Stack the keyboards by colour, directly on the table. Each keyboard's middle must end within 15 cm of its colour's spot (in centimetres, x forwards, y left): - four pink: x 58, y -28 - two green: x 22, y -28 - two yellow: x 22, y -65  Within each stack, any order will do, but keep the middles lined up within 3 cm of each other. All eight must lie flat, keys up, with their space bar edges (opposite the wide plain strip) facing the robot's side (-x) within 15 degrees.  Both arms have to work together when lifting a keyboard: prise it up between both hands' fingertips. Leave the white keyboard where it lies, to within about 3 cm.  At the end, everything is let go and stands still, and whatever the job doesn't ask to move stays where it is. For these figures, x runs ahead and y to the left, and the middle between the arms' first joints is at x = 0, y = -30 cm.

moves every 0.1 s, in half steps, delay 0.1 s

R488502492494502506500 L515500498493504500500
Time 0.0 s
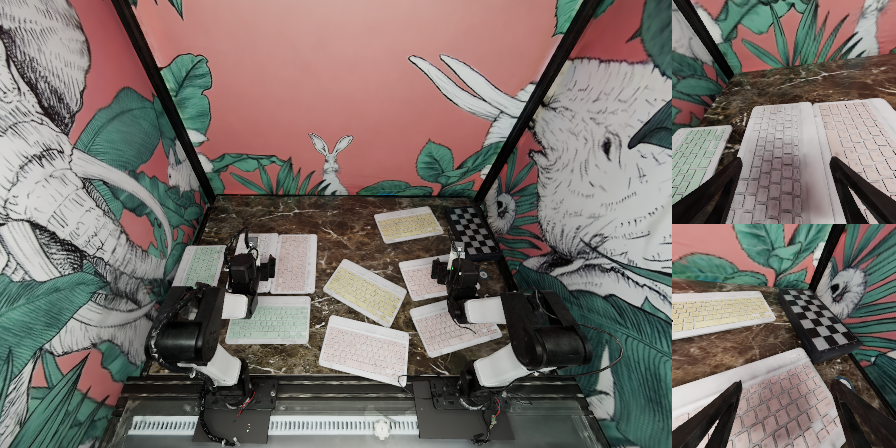C550 R602702380528542586596482478091 L436701383488542590599514506091

R476504485489504510500 L534500495484508499500
R462506474478508519500 L559496493472514499500
R448502467472510525500 L579488496465518499500
R443506459466514528500 L586492491459518498500
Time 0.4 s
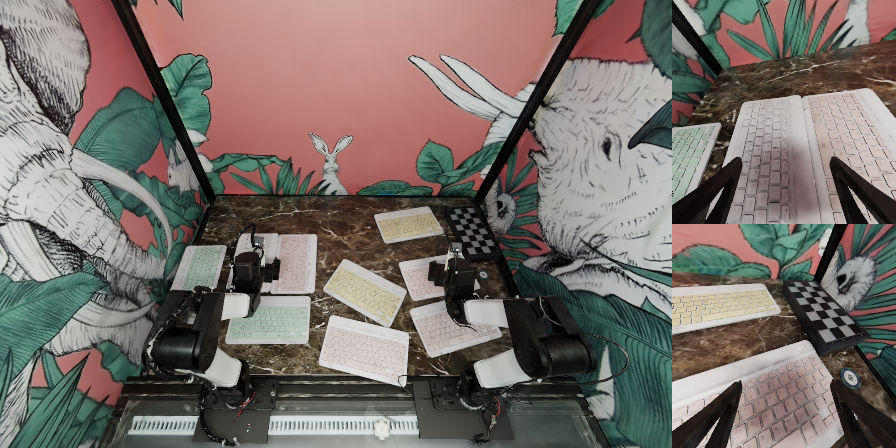C550 R597702378526548584597486479091 L443701382494549587599515498091

R445522448460516529500 L584510480449516498500
R449536439453518529495 L579524470443514499495
R452538434451520528495 L576528466441514500495
R449528434453520529495 L576534466441514500495
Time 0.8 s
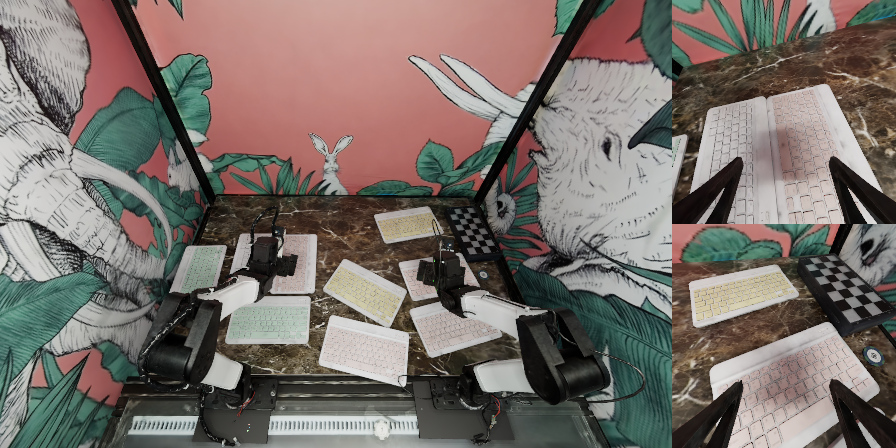C550 R586703374519564574597497478088 L458698383505564576598512483088

R447518435456520529500 L579542462440514502500
R467514448467516522500 L551538464451508502500
R465516447465514521500 L554534463454510501500
R460518444462514523500 L559530467452512500500
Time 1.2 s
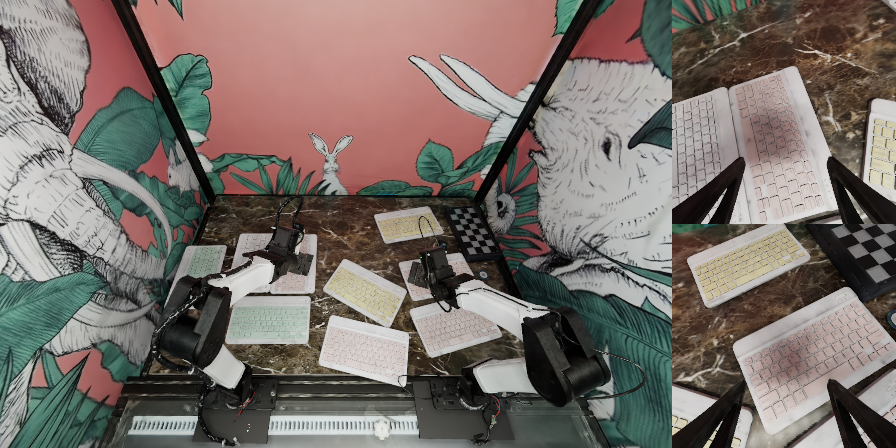C550 R578704367514578561596505471085 L471702380510580559596508472085

R461512456469510518500 L548522476462508500500
R455510455468510520500 L561520475461512499500
R453512447463512521500 L564522467455514500500
R461510456469508518500 L551516476462510500500
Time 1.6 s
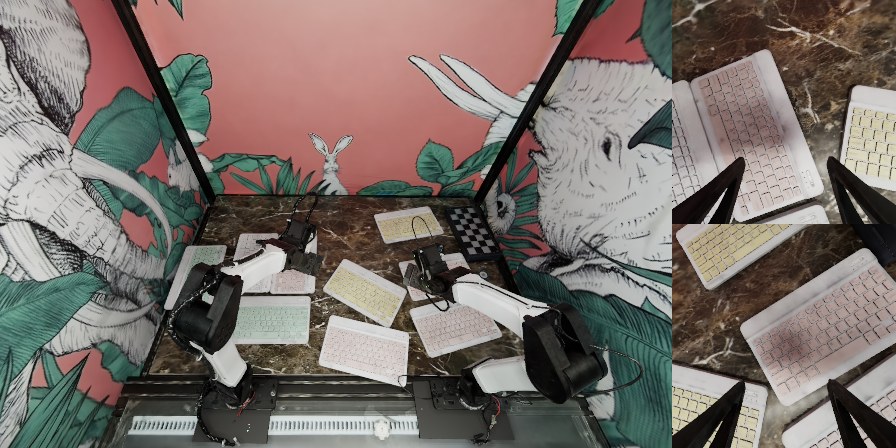C550 R572705363508586550593511466085 L479704379513589543594503465085

R458508454468510520495 L560514469461512499495
R453510447464510522500 L562514462455512500495
R439512442458510525500 L578512467448516500500
R438512444459510526500 L580516463448518500500
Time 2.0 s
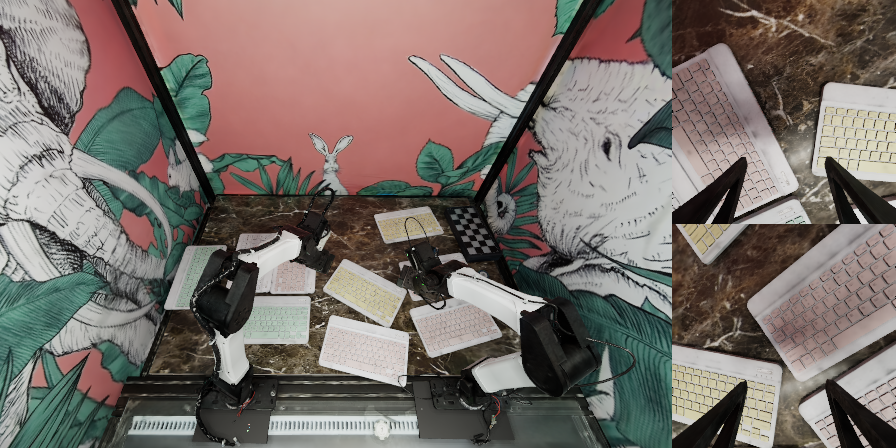C550 R564705358499592538590517461080 L490705378517595527590496457081

R456512450465510521500 L553516458454512501500
R464512453468508517500 L537518453457510504500
R468512458471508515500 L528516456462508504500
R469510463475506513500 L530516464465508503500
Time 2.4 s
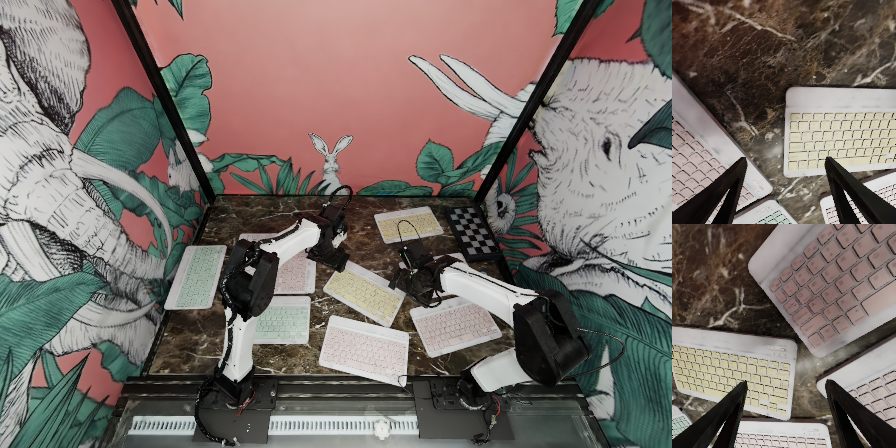C550 R557707353489596525586522454080 L501706377520598510587487452081

R472510466477504509500 L527516465467508503500
R481506474482504505500 L516514467473506504500
R485508479485502505500 L509514470478504505500
R489510481486502503500 L507514474481504504500
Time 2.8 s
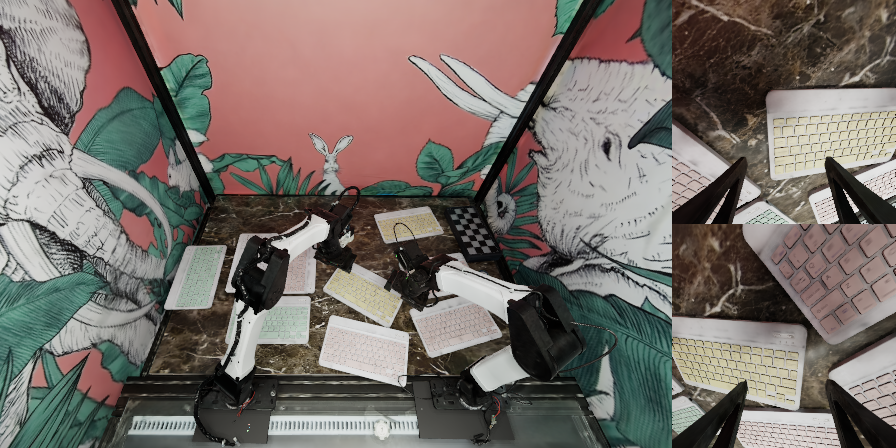C550 R553708350484597519584523451080 L506708376520598500585482450081

R490512479486502503500 L511514479482506503500
R490514479486502503500 L513518480482506503500
R488514478488502504500 L514518478482506503500
R490514479489500502500 L510516478482506503500
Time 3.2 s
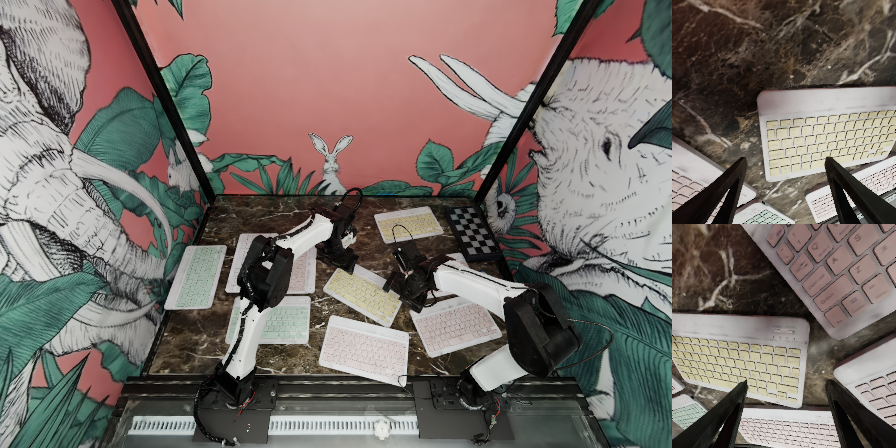C550 R551710349482597515583524449080 L508709375520598495584480450081

R493512481490500501500 L505510477485504502500
R499512483491500499500 L501508479486504503500
R501510484492500497500 L498506480489502502500
R502510485492500497500 L499506483491502504500
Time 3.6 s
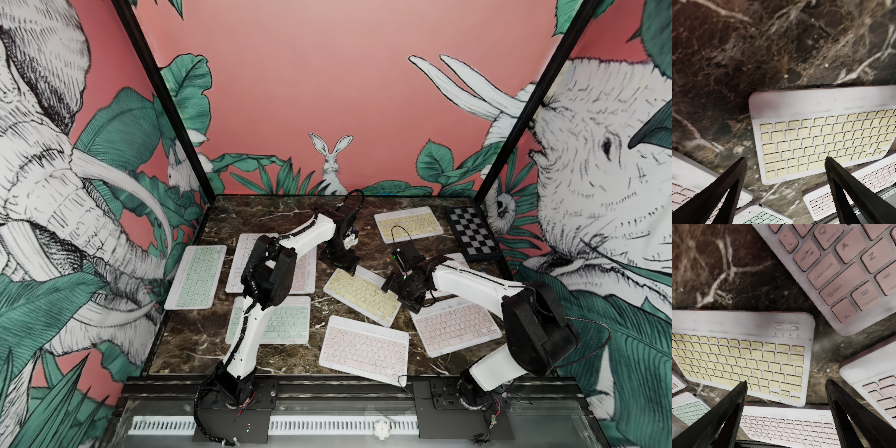C550 R550710349480597514582525448080 L509710374520598492584479450081

R504510483493500496500 L499506483491502504500
R504508483493500496500 L500506486491502504500
R504506486495500497500 L499504490493502503500
R506504490 L497502493
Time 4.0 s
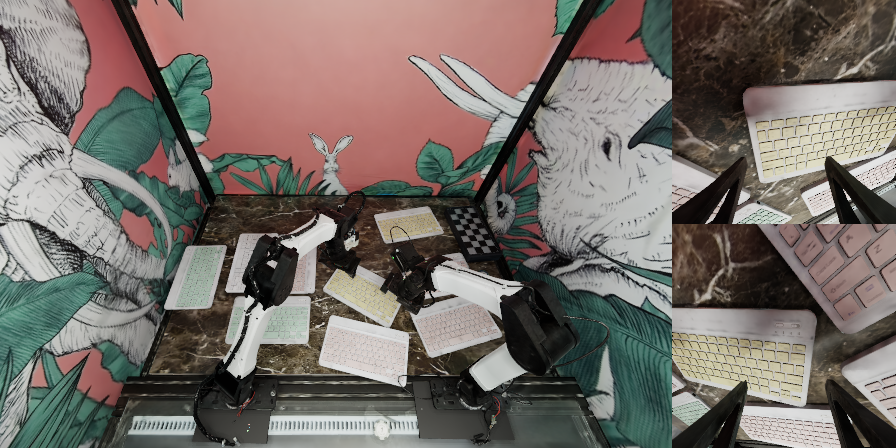C550 R549711348480597513582524448080 L509711373519598489584478450081

R507504493 L498500496
R506504494
R504502498
hold
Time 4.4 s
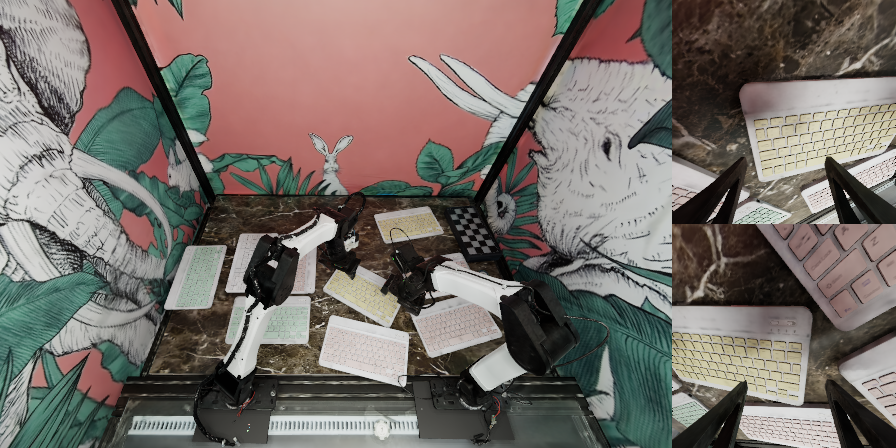C550 R550711347480597512582523448080 L509711372518598487584478450081

hold
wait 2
R496510510502498501500 L502512504502498497500
R491520513 L505522508
R489526517503498502500 L505528508504498498500
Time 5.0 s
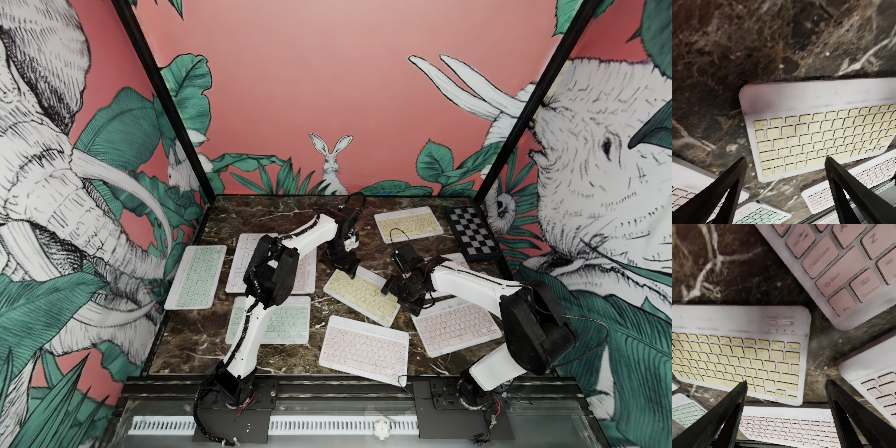C550 R550712347481598511582522447080 L509712372519597488583478450081

R490524515 L502530504
R491518513505498503500 L498532499
R492514512505498503500 L497530498
R494512510 L497526498499498502500
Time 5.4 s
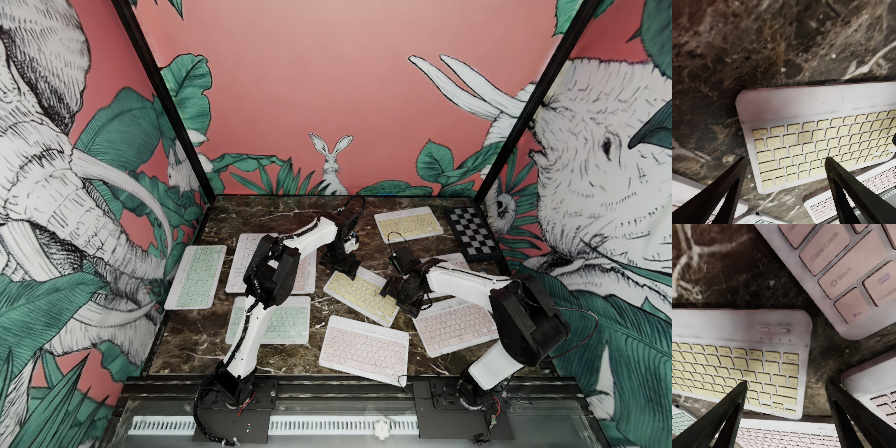C550 R550716347482598510582520447080 L510715372519597489583478449081

R493514507 L497522498
R489514510 L500520496
R485514512 L504518490
R485514512 L503516492
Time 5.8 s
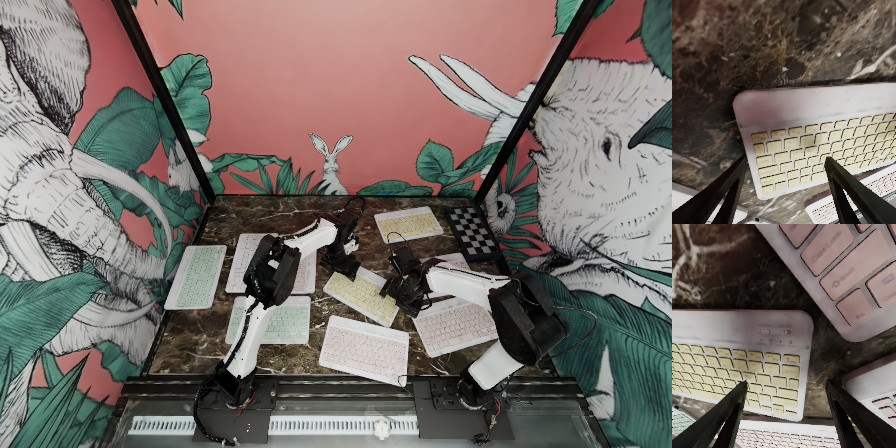C550 R550716347482598510582520447080 L510716372520597489583478449081

R488514511 L502516494
R488514511 L496516495
R485514512 L495514497
R488514511 L495514497
R487512513 L495514497
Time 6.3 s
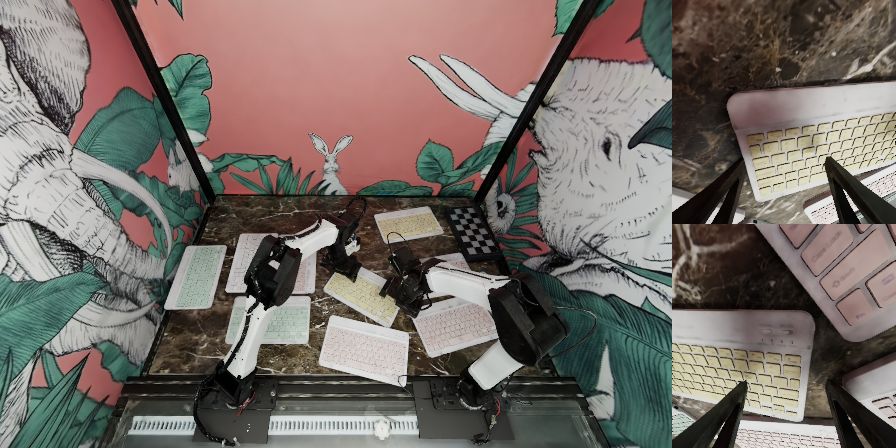C550 R550716347482598510583520447080 L511716372520597489583478448081

R485514512 L497512498
R487512513 L497510498
R487514513 L497510498
R485514512 L497510498
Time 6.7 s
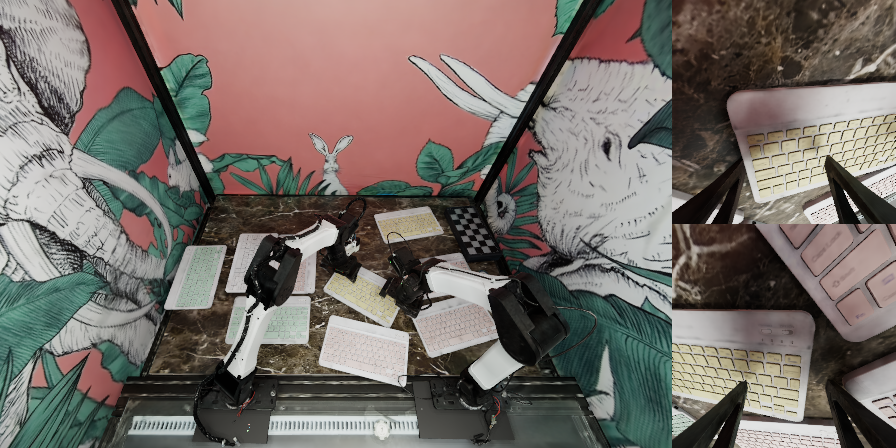C550 R550716347482598510583520447080 L511717372520597489583478450081

R488514511 L497510498
R487512513 L496510495
R487512513 L496508495
R487514513 L496508495
R487514513 L496508495
R487512513 L496508495
R488512511 L496508495
R479506518504498505500 L503504492496502500500
R473500523507498507500 L509500487494502498500
R466500528509498508500 L515500484495502497500
R459498535511496512500 L522500481493504496500
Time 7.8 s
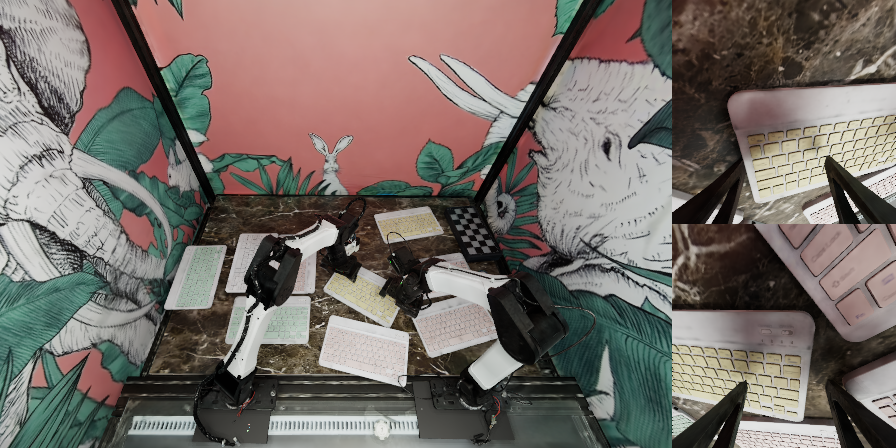C550 R550717347483598509582520447080 L511717372520597489584478450081

R454486539515496514500 L528490478493504493500
R453474544517496518500 L535480475492506490500
R455460540517496518500 L534466472490506489500
R461446535515496517500 L532452473490504489500
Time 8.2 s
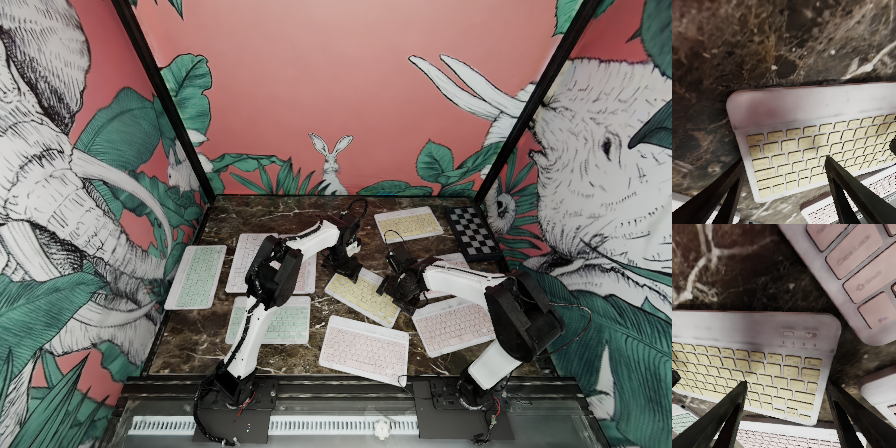C550 R548716349481598511583522448080 L511717371519597489583478450081

R461426532515494517500 L530438467486504489500
R460410529514492519500 L535424463485502486500
R466410531516486520500 L543432470485498486500
R472418532518480521500 L549448472485494486500
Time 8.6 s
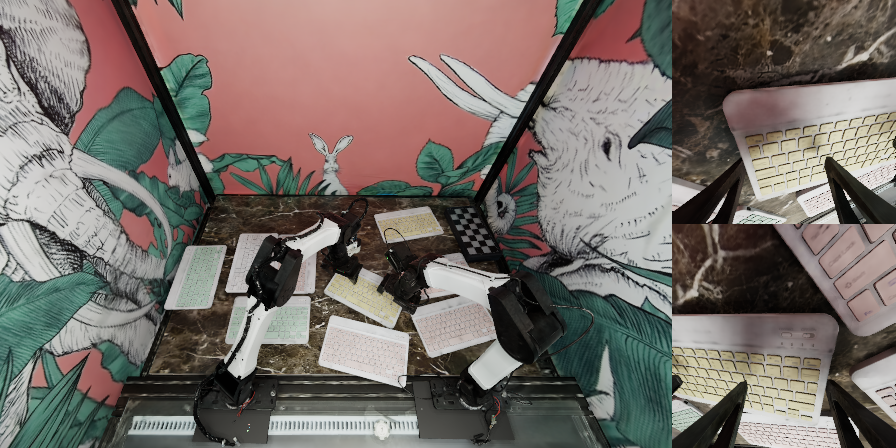C550 R548712348482598509583520448080 L511714369517597485584477451081

R482432539518476521500 L561450475487490483500
R488438545518472521500 L570450476489488481500
R497444553518470521500 L579442484492486479500
R499450557516468520500 L584434494499484476500
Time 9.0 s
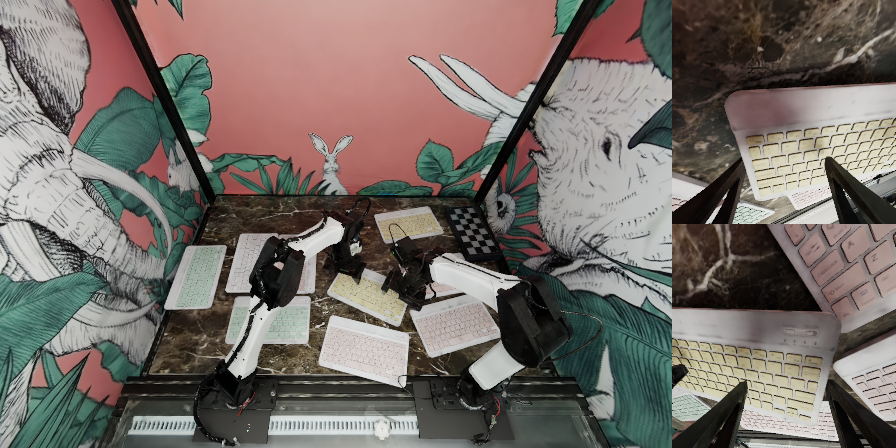C550 R551708348481598505587519454080 L514712367517597482587476458081

R501458558517468522500 L594438505504484472500
R501466558517466522500 L603444513507484467500
R503474552515466521500 L601452512506484468500
R501476550515466521500 L600454507503484469500
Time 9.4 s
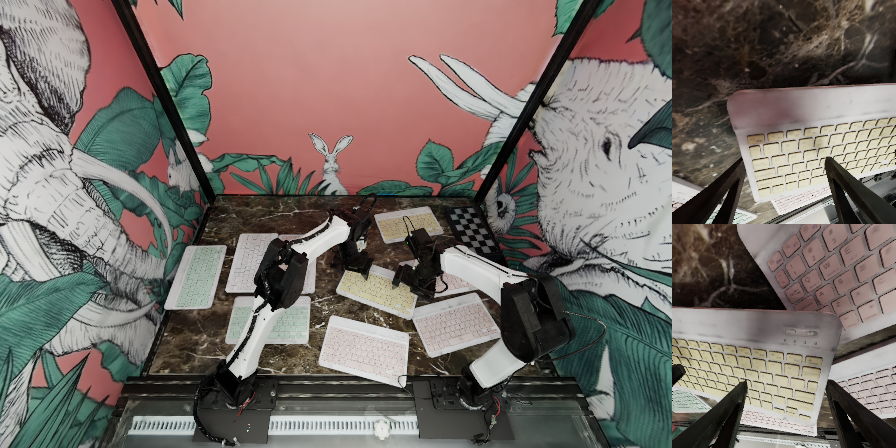C550 R559707353480598503590520462080 L520710369521597486591475465081

R502474549515466521500 L598452506503482469500
R503474547514466523500 L598448506505482470500
R504476545512466522500 L600446507506482468500
R505476544512466522500 L601446510508482469500
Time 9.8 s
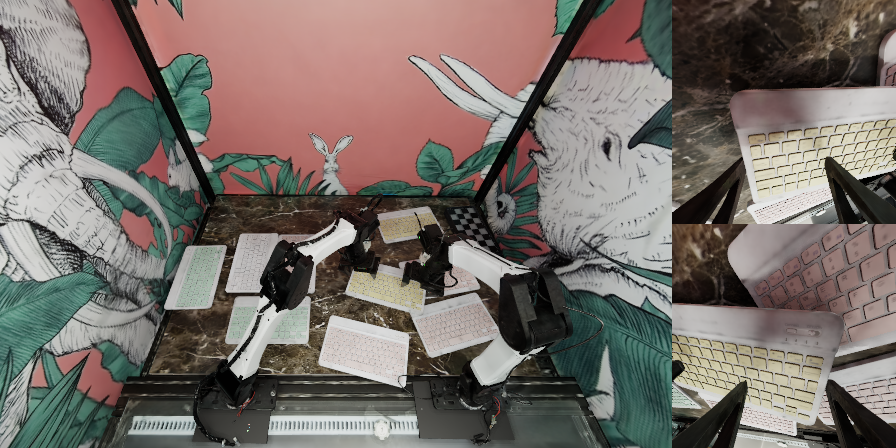C550 R567707356479598501593520471080 L527711370524596488593474475081

R504478543511464524500 L602446511508482469500
R506478539509464523500 L603446513509482468500
R506480539509464523500 L603444513510480469500
R507480538508466524500 L605442515510480469500
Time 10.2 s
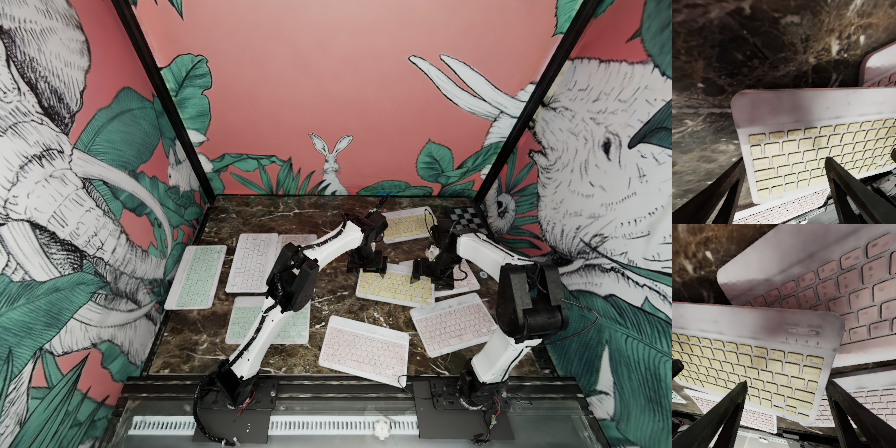C550 R575707360479598498596520481080 L534711370526596491595472485081

R509482534507466523500 L606438516512478470500
R510482533505466522500 L607438518513478468500
R509484530504464524500 L602440515512478470500
R512484526502464523500 L600442514511476471500
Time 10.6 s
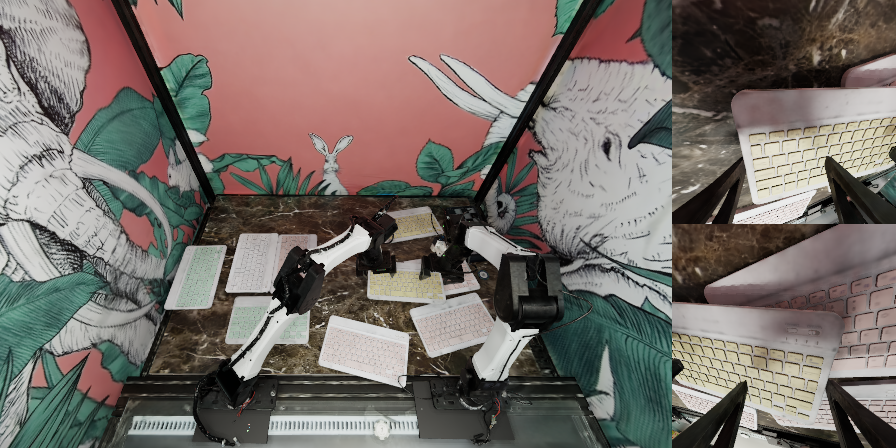C550 R583708365479598495597521492080 L541712369529595494596471497081

R514484523500464522500 L597442512511474476500
R514484519498464522500 L590444508508474479500
R515482517498464522500 L590444508510474478500
R516484515496466521500 L590442508511474479500
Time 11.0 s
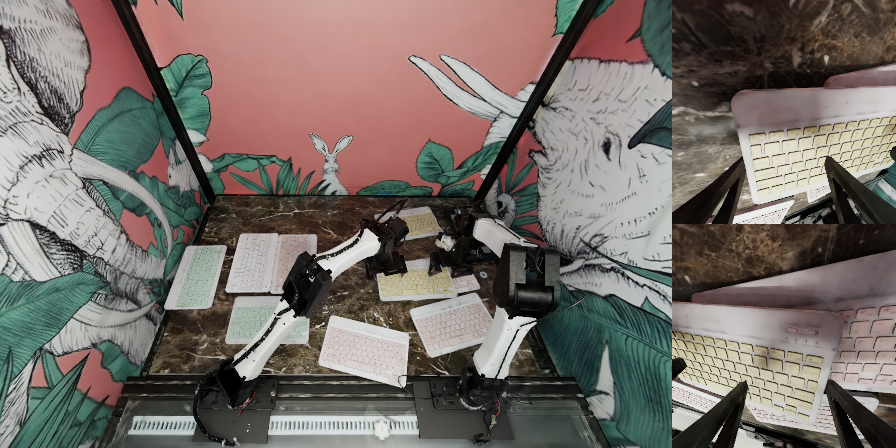C550 R592708370478597492597523504080 L549712369530595497595470509081

R510484514496472521500 L586442507511480479500
R506484513495478518500 L577444509513484480500
R495490516501482517500 L575420520519490470500
R487496520505486515500 L578396531527494461500
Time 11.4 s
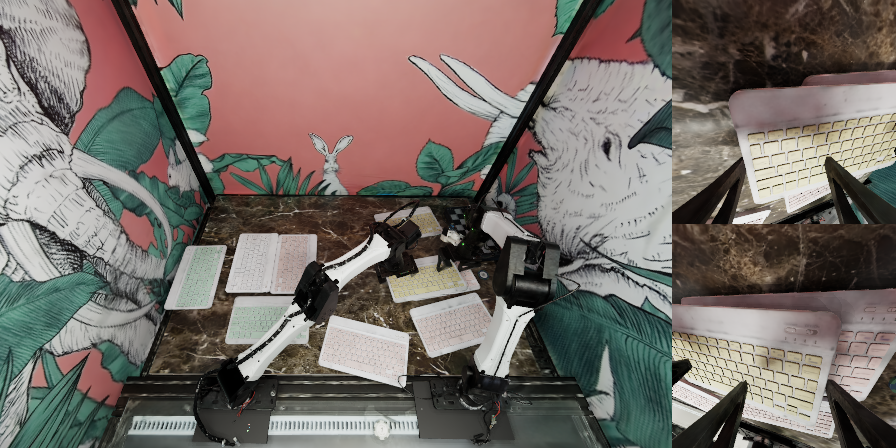C550 R599708375477597491596524514080 L557712368531595501593469519081

R482498517505490515500 L576388537530498457500
R481510519506496513500 L578394545533500455500
R479520518507498512500 L580400549533504455500
R480526509504498509500 L560422536525504464500
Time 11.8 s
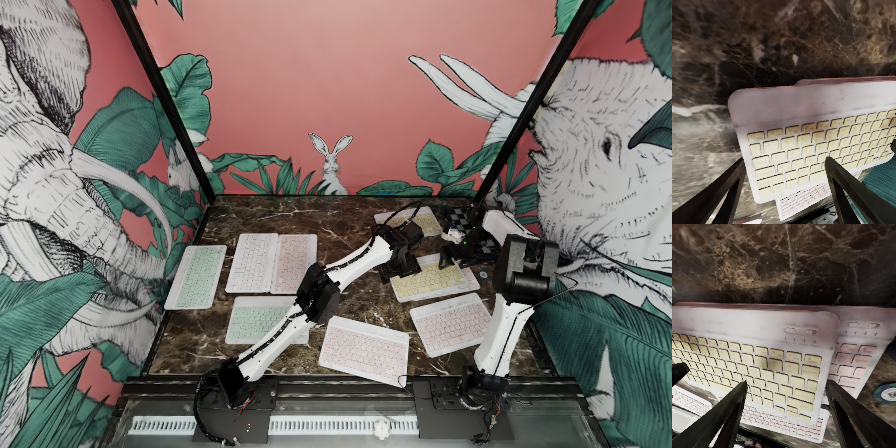C550 R601709378478597493596523518080 L560714369533594504592467521081

R481526500501498510500 L544428528521504471500
R478522493498498511500 L535440520518504476500
R483518494496498510500 L525444516515502481500
R485512493496498510500 L519454515511502486500
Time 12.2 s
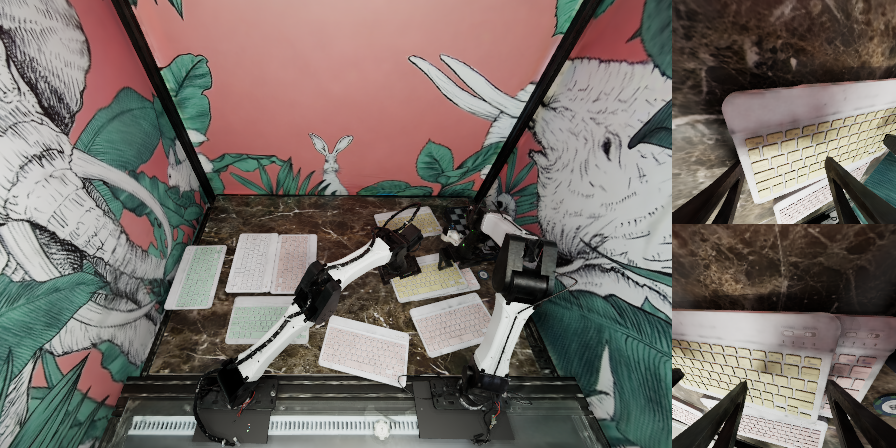C550 R602713379479598495596522518080 L561715370535593506591465520081

R487510494497498508500 L515462514509502489500
R487508494497498508500 L513464513509502489500
R492504495497498508500 L508468510507502493500
R495502497498500506500 L504470509506502494500
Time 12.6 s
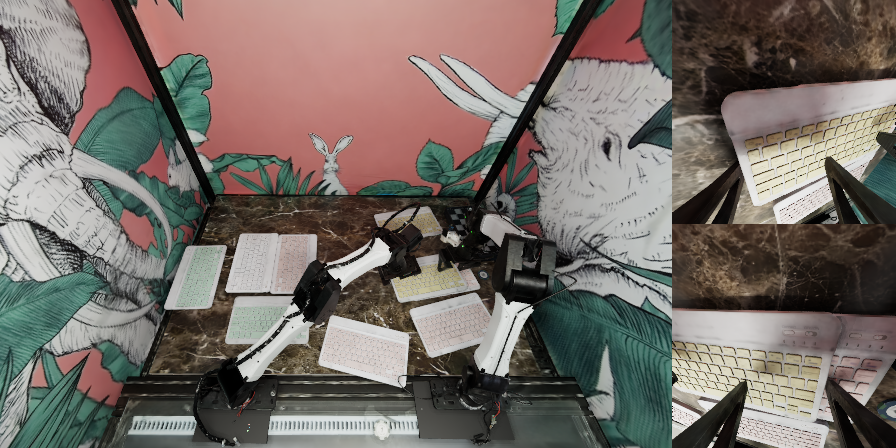C550 R602714378479598495596522518080 L561715370536593506591464520081

R499502497 L497474508505502496500
R501502498 L494478506
R503502499500498504500 L489480502503502499500
R504500500 L486484500
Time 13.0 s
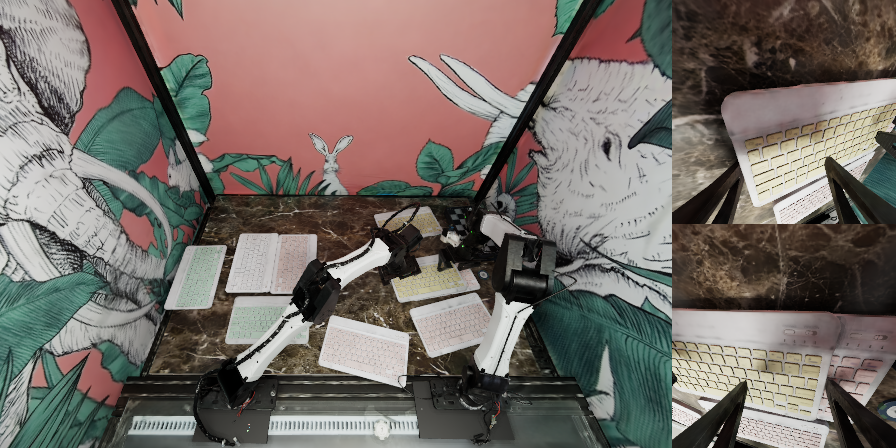C550 R602714378479598495596522518080 L561715370536593506591463520081

L488482500
L488484500
L490484501
L488484500
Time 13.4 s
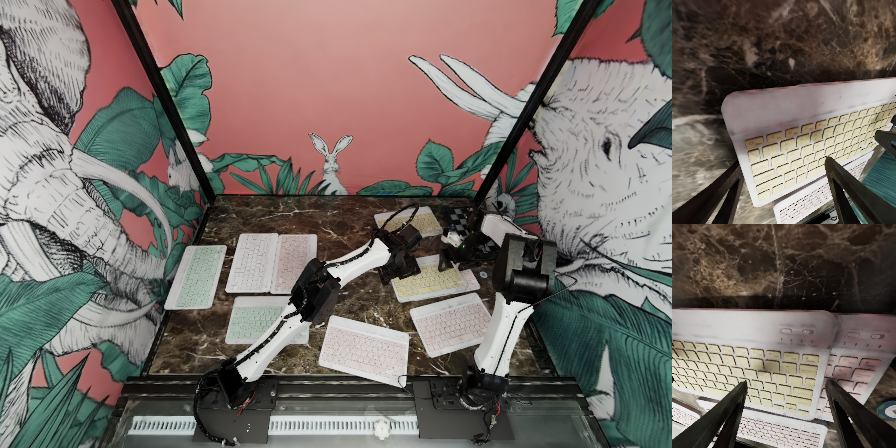C550 R603714378479598494596522518080 L561715370537593507591462519081

L488484500
R498496503 L488484500
R497496505 L490484501
R496496502 L490484501
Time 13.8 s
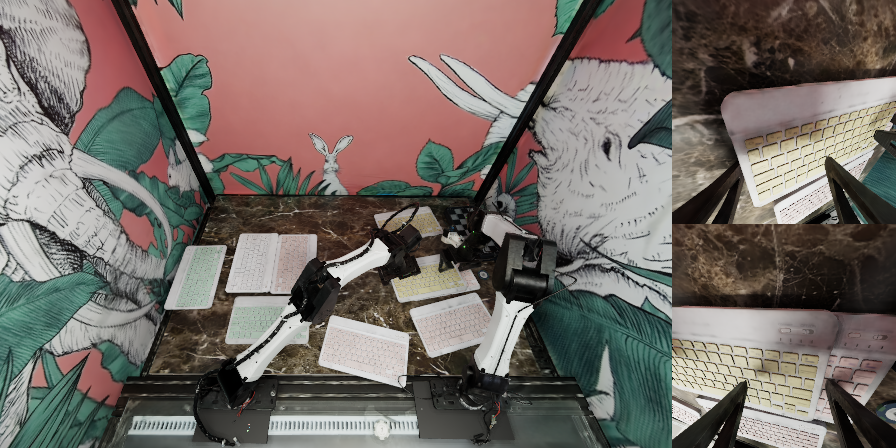C550 R603714378478597494596523519080 L561715370537593507591462519081

L490484501
L492484502
L498484503
L503482507
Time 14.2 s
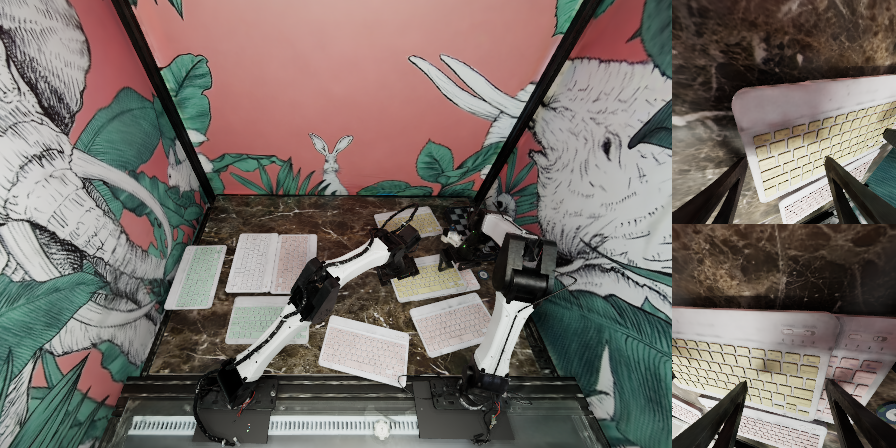C550 R602714378477597494595524519080 L559715369535594505592465519080

L507482507
L509482508505498496500
L511482509505498496500
L511482509505498496500
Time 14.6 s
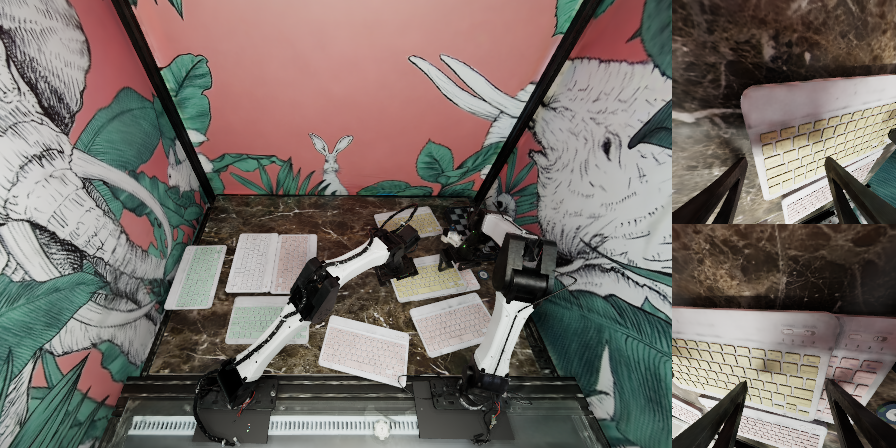C550 R602714378477597494595524519080 L558715369534594504592466519080

L511484509505498496500
L509490508505498496500
L507496504
L505498503
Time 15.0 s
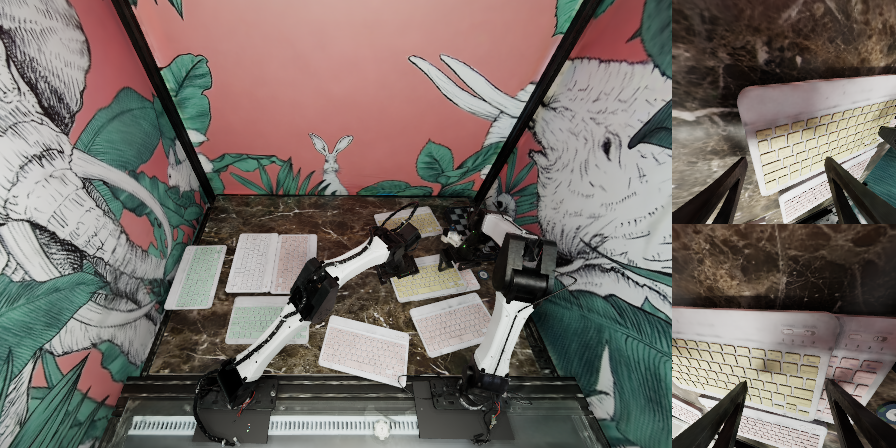C550 R602714378477597494595524519080 L558714369535594505592465519080

L505498503
L504498500
hold
hold
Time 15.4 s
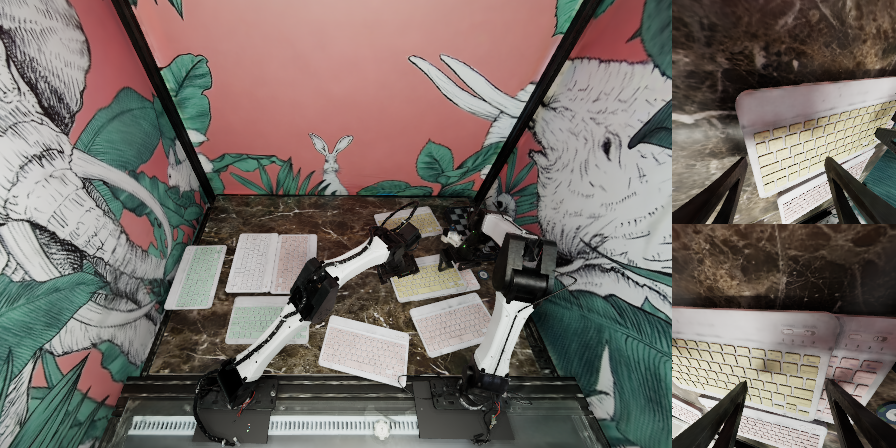C550 R602714378477597494595524519080 L559713370535593506591464519080

hold
hold
hold
R508496495497500498500 L490492496
R515492491494500498500 L482484495
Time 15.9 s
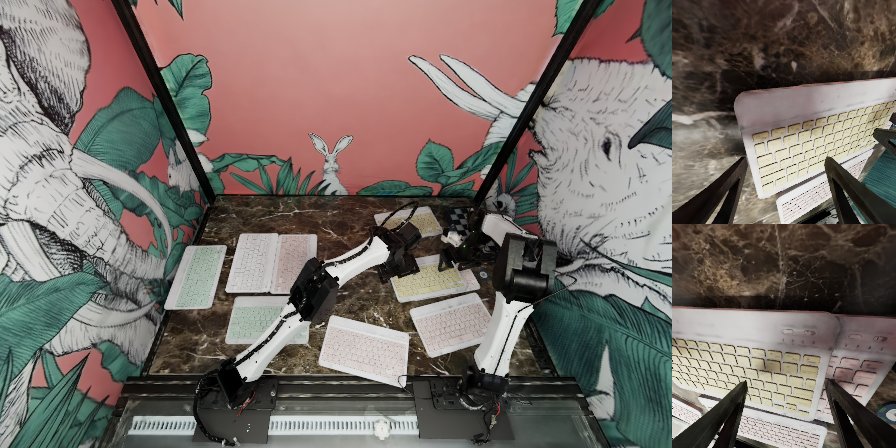C550 R602714378477597494595524519080 L559713370536593507591464519080

R518478495496500500500 L478472493
R521466501499500497500 L483464494
R493462493501500498500 L467468493499502502500
R461464482503500499500 L442478487498504503500
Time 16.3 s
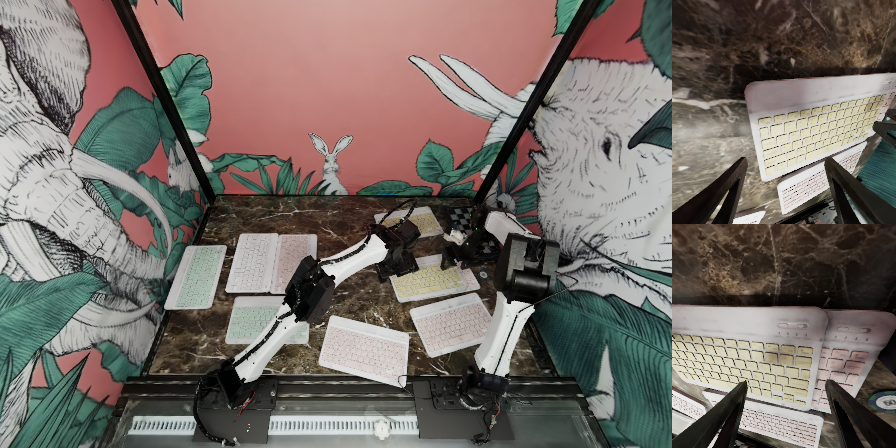C550 R604711378477597494595524517080 L557708369536593508591463519080

R436464471506502499500 L419488482496504507500
R415460470508504498500 L414488486498506503500
R410460478513506499500 L418486491500508500500
R438472493514508500500 L447492494501508498500
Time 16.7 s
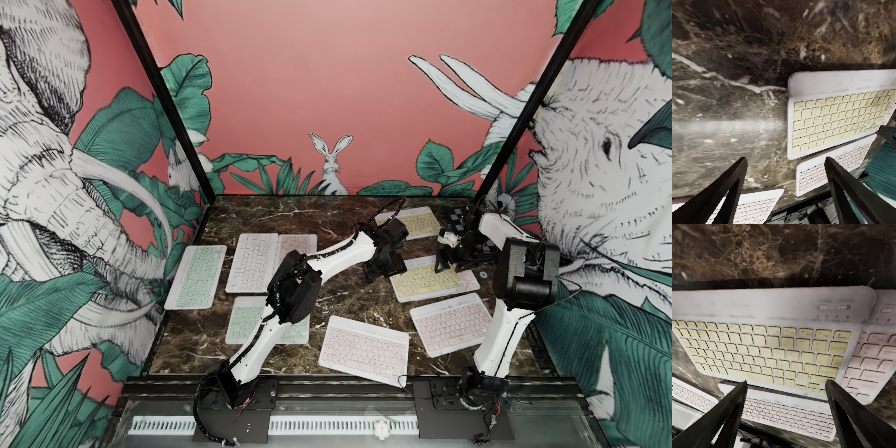C550 R595707373477597492595524518080 L544704365533594506592467520080

R442480494513510501500 L449498491501510498500
R436484492513512501500 L445504486500510500500
R421482486513512501500 L424506478496510502500
R435480494513508501500 L444502488497508501500
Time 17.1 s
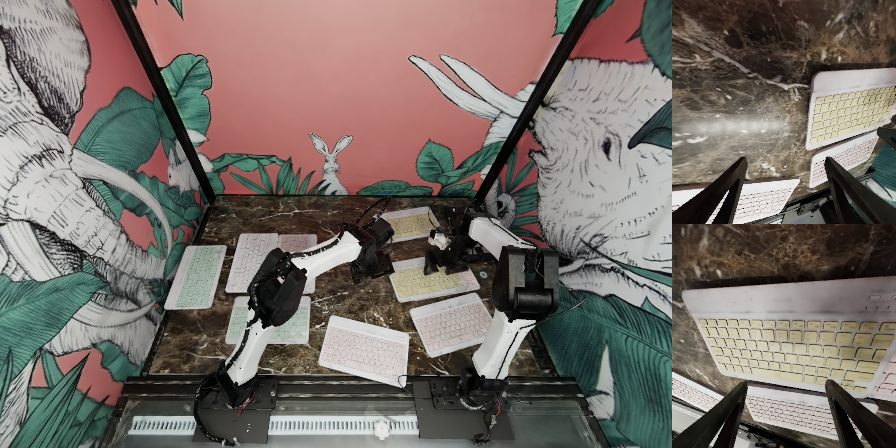C550 R584706369477597495596523515080 L534702363532595506593468518080

R436478497516508501500 L444498491498508499500
R434484496516510501500 L441504484498510499500
R423486487516512501500 L423510475496510502500
R439484495513508501500 L442508482497510501500
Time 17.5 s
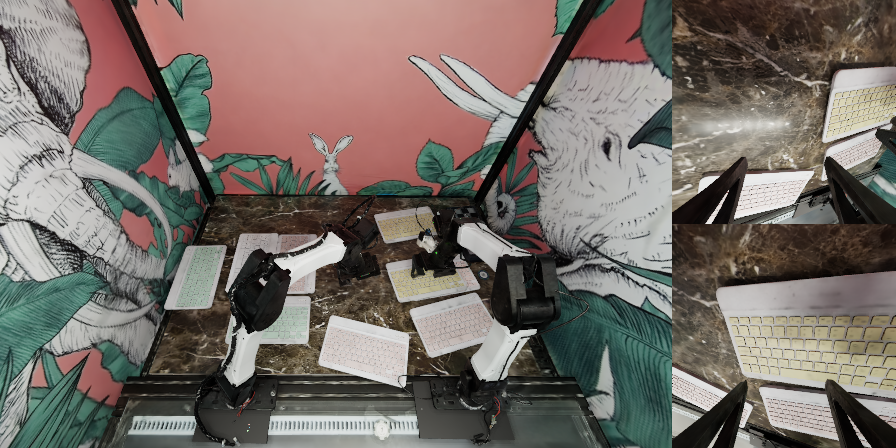C550 R573704366477597499596523515080 L523701360531595506593468517080

R442484498516510501500 L445504486498510499500
R437486498516512501500 L442508482498512499500
R424488489516514501500 L423512475494510501500
R438486496514510500500 L442510482494508501500
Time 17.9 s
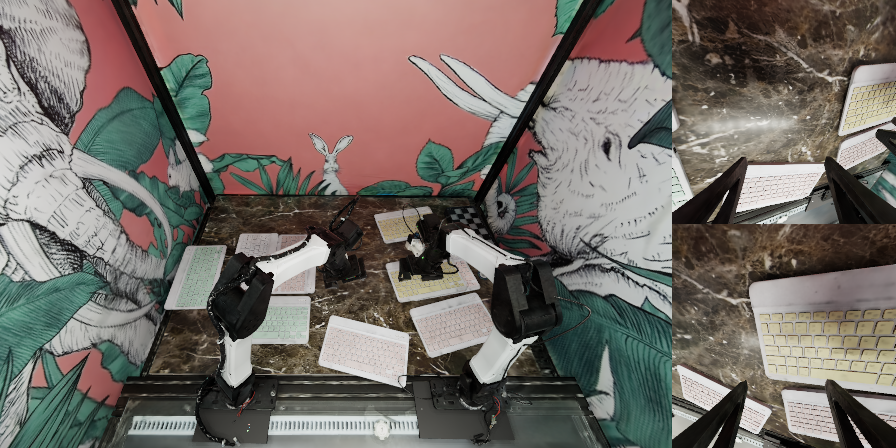C550 R562704362477597502596523513080 L513700358531595506594469515080

R442486498516512501500 L442508482497510501500
R441486500517514499500 L440512476494512501500
R426486493517514499500 L421516468493512503500
R440486497516510501500 L441512477493510503500
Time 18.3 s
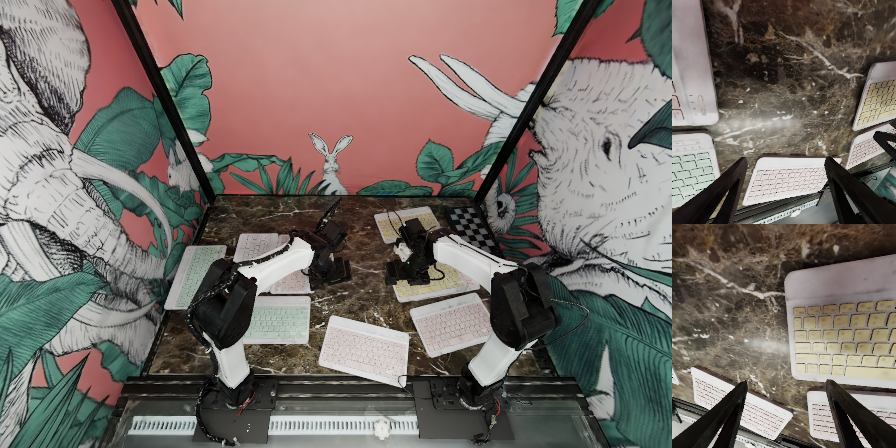C550 R551703358477597504597522512080 L503700356530595507594469514080

R443488499518512502500 L442512475493510503500
R441488500518514502500 L437514472493512503500
R427486496519514500500 L418518464491512504500
R437486498518510502500 L437514472491510504500
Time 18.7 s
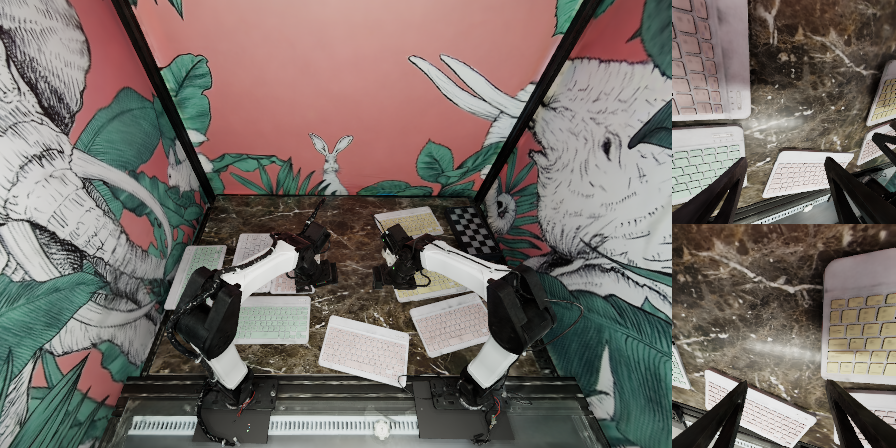C550 R541704355478597507597521510080 L492699354529595507595470512080

R438486503518512502500 L441514470492512502500
R434488507519514503500 L438518467492514502500
R419488505519514503500 L420520461491512504500
R431490508517510504500 L441516470492510502500
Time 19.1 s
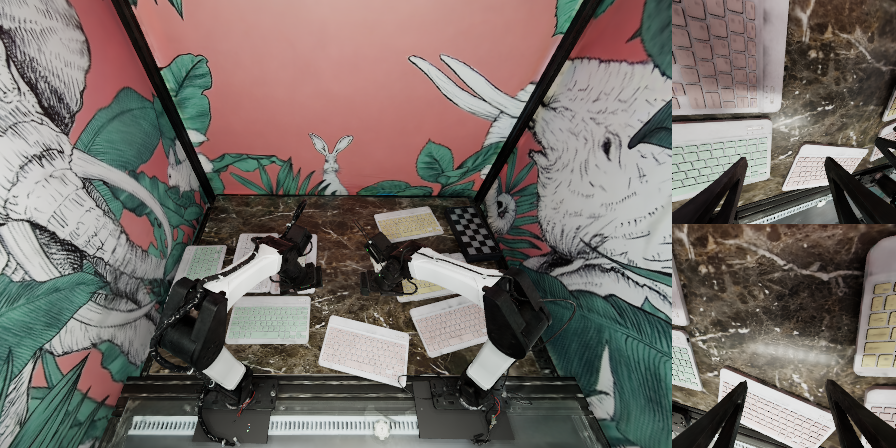C550 R531703350478597511597521509080 L481700351528596507595472511080

R430492510517512504500 L444514469490512501500
R430494510517516504500 L439518466490514501500
R413494506519516503500 L423520460489512502500
R429492507518510505500 L445518463489512502500
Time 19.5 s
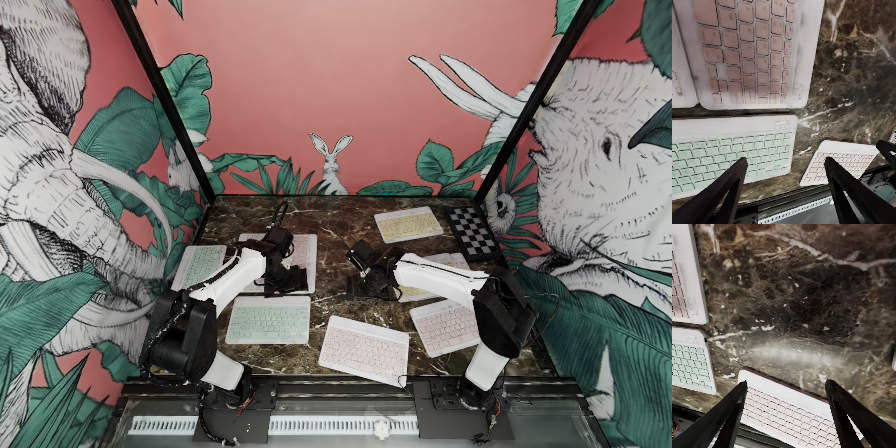C550 R520704347479597514598520507080 L470700349526596507596473510080

R429492507518512505500 L447516464490514501500
R428492509518514505500 L440518464488516500500
R410494507519514503500 L422520462488512500500
R429494504517510504500 L447518464488514500500
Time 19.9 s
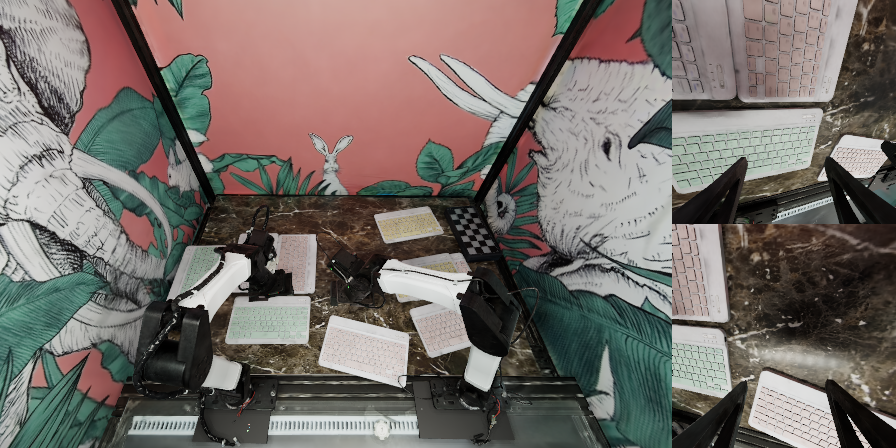C550 R510704344479596518598520506080 L459701346524597507596475509080

R430496503517512504500 L451518462489516498500
R431498504517514504500 L445520460489516498500
R413500502518514505500 L427524458489514498500
R435502499515510502500 L450520463489514498500
